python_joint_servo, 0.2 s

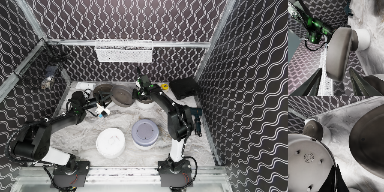R joints 26 105 88 -37 -16 27, 412 -54 168, 39 50 -78, 18 -87 -46, 4. L joints -13 85 40 41 51 101, 355 90 236, 45 -89 -6, 9 11 -99, 64. Camera -153 -94 885, 62 -3 -78, -1 -100 3
right.servo_j([0.446, 1.834, 1.536, -0.647, -0.279, 0.469])
right.gripper.move(0.004)
left.servo_j([-0.227, 1.488, 0.697, 0.716, 0.888, 1.757])
left.gripper.move(0.064)

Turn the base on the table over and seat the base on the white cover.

right.gripper.move(0.000)
left.gripper.move(0.027)
